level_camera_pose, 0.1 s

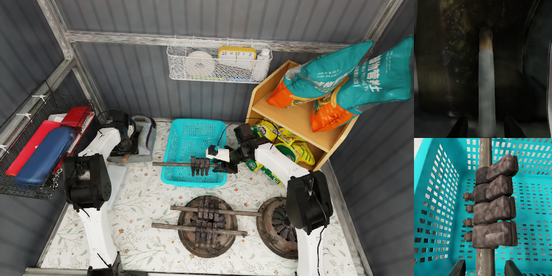R 49 760 458, -72 70 5, 1 -6 100, 36. L -343 807 563, -13 94 31, 99 13 3, 34. Camera 871, 2 78 62, 100 -2 0
R512690364428570505501494600036 L414702391487594531599513503034

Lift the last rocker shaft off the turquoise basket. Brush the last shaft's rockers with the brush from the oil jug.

R512690364428569505501493600035 L414702391487594531599513503035
